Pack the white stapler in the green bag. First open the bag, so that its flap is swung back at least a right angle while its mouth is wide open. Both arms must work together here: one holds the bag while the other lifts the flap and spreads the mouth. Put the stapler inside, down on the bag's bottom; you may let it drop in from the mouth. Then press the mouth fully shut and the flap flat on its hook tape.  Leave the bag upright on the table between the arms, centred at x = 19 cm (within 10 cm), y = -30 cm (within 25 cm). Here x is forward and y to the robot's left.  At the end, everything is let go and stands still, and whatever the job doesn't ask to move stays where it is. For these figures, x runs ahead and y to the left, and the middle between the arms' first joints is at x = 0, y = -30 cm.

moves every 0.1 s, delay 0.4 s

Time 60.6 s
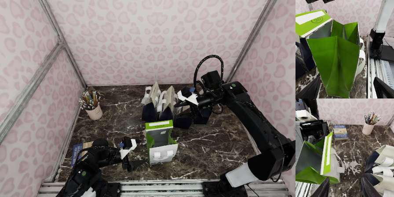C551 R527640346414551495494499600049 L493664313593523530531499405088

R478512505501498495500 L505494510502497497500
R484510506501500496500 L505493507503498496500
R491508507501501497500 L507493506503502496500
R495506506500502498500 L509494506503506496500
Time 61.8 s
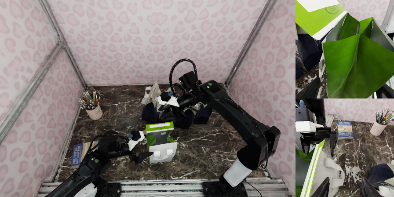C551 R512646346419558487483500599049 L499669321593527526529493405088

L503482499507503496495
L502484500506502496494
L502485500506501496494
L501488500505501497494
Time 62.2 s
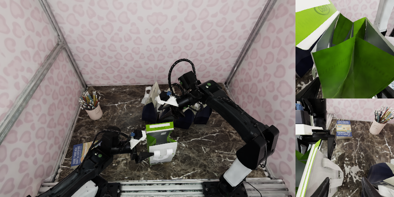C551 R511647347420558488485500599049 L501669320595526517520492402088

L501492500504500498494
L501496500502500499494
L501499500500500500494
L500500500500500500494
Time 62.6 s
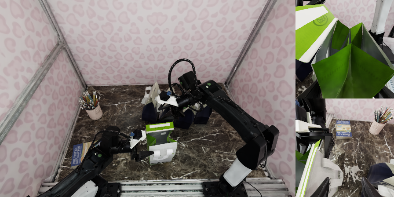C551 R511647347420558488485500599049 L502666320596523516517496402079

L500501500500500500494
L500501500499500500494
L500501500499500500494
L500501500499500500494
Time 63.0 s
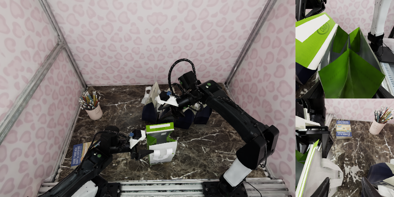C551 R511647347420558488485500599049 L502664320596521516517498402070

L500501500499500500494
L500501500499500500494
L500501500500500500494
L500501500500500500494
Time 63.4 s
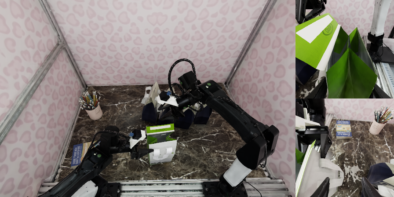C551 R511647347420558488485500599049 L502664320596521516517498402062

L500501500500500500494
L500501500500500500494
L500501500499500500494
L500501500499500500494
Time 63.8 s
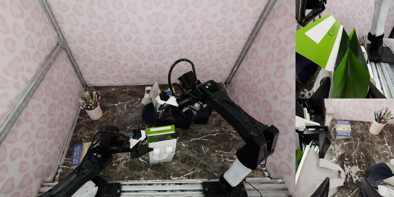C551 R511647347420558488485500599049 L502664320596521516517498402054

L500501500499500500494
L500501500500500500494
L500501500500500500494
L500501500500500500494
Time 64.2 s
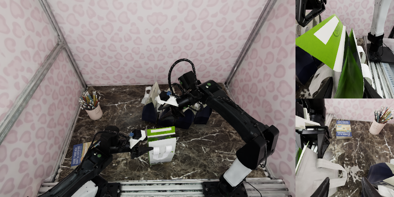C551 R511647347420558488485500599049 L502664320596521516517498401045

L500501500500500500494
L500501500500500500494
L500501500500500500495
L500501500500500500495
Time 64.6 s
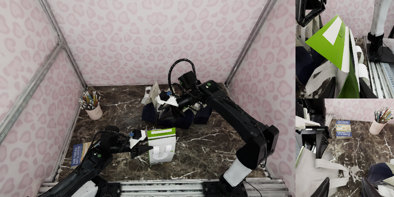C551 R511647347420558488485500599049 L502664320596521516517498401037

L500501500500500500507
hold
hold
hold
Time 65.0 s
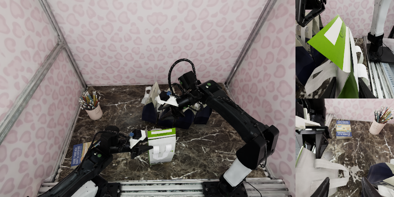C551 R511647347420558488485500599049 L502664320596521516517498401035

R501500486
R503500472
R504500459
R505494454
R504492460503502501500
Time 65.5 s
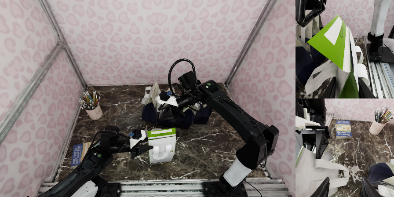C551 R511647347420558488485500599049 L502664320596521516517498401035

R504495467503503501500
R503501473502503500500
R503503476501503500500
R502508483501503500495
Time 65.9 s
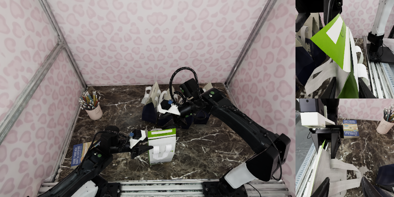C551 R512648336420559485483502598049 L502664320596521516517498401035

R502511488501503500495
R501510495502503500494
R500510498502502500500
R500509499503502501500
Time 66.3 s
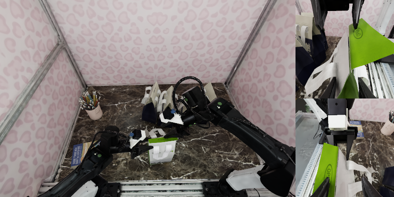C551 R513647324420558485483501598048 L502664320597521516517499401035

R500510499503502501500
R500508499
R500509499
R501509499
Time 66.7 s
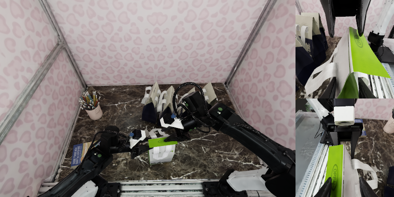C551 R514650322420559486484502599042 L502664320597521516517499401035

R501510498
R501508498
R500504498
R500501499503501501500
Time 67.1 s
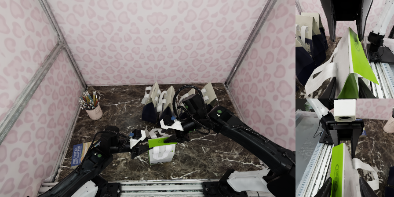C551 R514653321420558486484501599042 L502664320597521516517499401035

hold
R500499499502501501495
R500499499502501501495
R500499500502501501492
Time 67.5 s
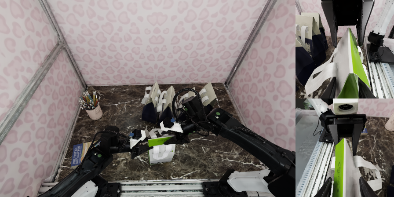C551 R514656321420559486484502599042 L502664320597521516517499401035

R500500501502501501492
R500500502502501501492
R500500503502501500492
R500500503501501500495
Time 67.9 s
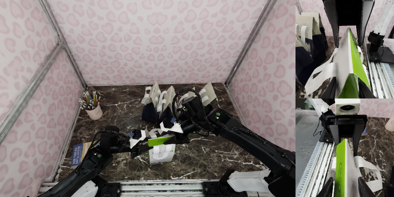C551 R514656320420559486484502599036 L502664320596521516517498401035

R500500502501501500495
R500500502501501500506
R500500502
R500500502
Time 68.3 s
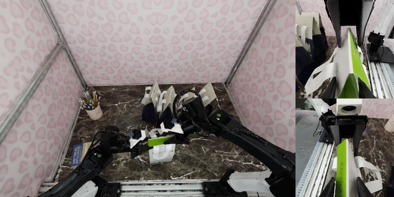C551 R514656320420558487484501599033 L502664320596521516517498401035

R500500502
R500500502
R500500502
hold
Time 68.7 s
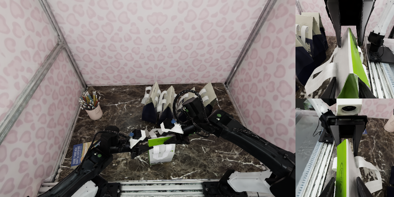C551 R514656320420558487484500599032 L502664320596521516517498401035

R500500501501500500509 L500501499499500501509
hold
R499500501501500500514 L500501499499500501514
R500500500500500500514 L500501500499500501505
R500501499499500499508
R501502496497499499500 L500496501
R501502495497498499500 L500496501
R501502495497499499500 L501496500
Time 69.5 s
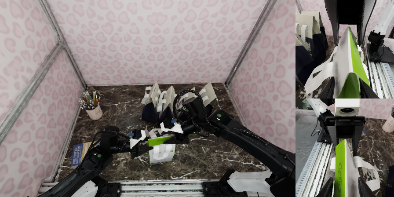C551 R514655321419558490486498599042 L502665320596522516517497402043

R501501495497499499500 L501496500
R504492496497499500508 L492496499
R507483497498499500508 L482496499
R516473499499499503500 L474494496502500499509
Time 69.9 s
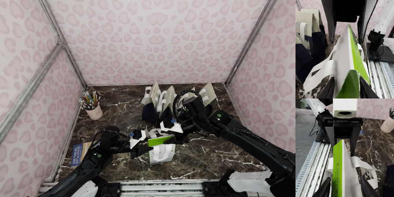C551 R514655322419558490486497599046 L502665320596523516517496402041

R525469502499499505500 L471495492501502499509
R534472500499500506500 L471496489500504500511
R535474495500501507500 L474496487499506500506
R531476490501500508500 L479494486499507499500
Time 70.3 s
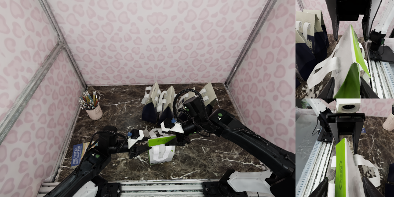C551 R515654321420559489486500599053 L498665321596522518520497402043

R525479489501500508500 L484495484499508499500
R520483491500500507500 L488496484499508499500
R516486492500500506500 L491496485499507499500
R513488493500499505500 L492497487499506499500
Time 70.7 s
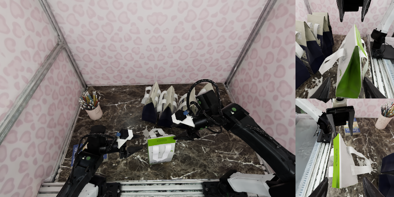C551 R525647324418556494493501600053 L488662321595521522523500403055

R510489493501499505500 L494498489499505498500
R508489493501499504500 L494497491499504498500
R507488494502499504500 L495497491499504498500
R508488494502499504500 L495495492499503498500
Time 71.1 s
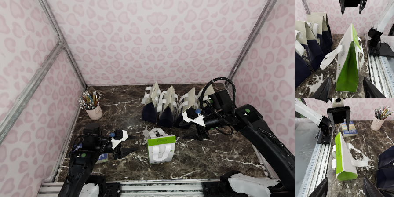C551 R532644324415553497497501600053 L484661319596522519520500402055

R508488495502500505500 L496495492500503497500
R505488495502499504500 L497496492499503497500
R502489494502498504500 L499496493499503497500
R500491494502497503500 L501495494499503497500
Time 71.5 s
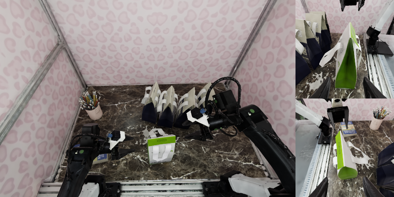C551 R536643323414551498499502600053 L481661318596523518518500402055

R500492495502498503500 L501495495500502497500
R500492496502498503500 L501494496500502497500
R500492497502498503500 L501494496499502497500
R499493497502498503500 L501495497499501497500
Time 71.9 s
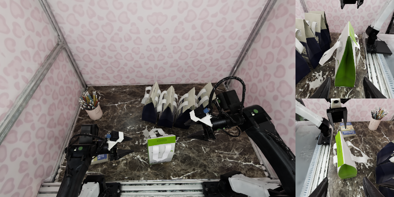C551 R537642323414550500500502600053 L480662317596523517517500401055

R499495498 L500497498
R500497498
hold
hold
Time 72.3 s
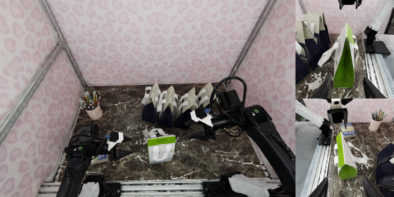C551 R537641323413549499499501600053 L480661317596522515516500401055

hold
hold
hold
hold
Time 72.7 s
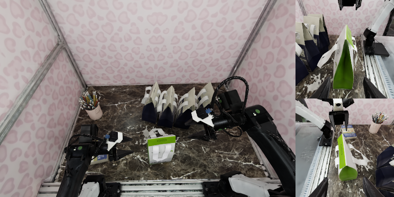C551 R537640322412548498498500600053 L480660316597521515515499401055

hold
hold
hold
hold
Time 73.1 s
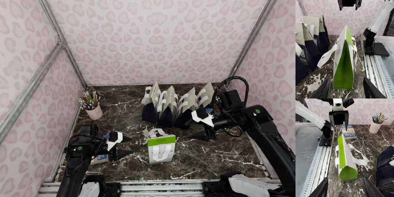C551 R537640322412548498498500600053 L480660316597520515515499401055

hold
hold
hold
hold
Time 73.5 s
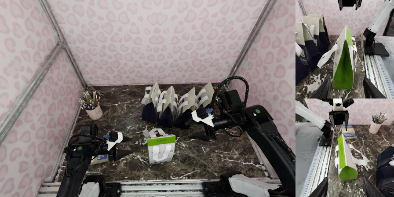C551 R537640322412548498498500600053 L480660316597520515515499401055

done
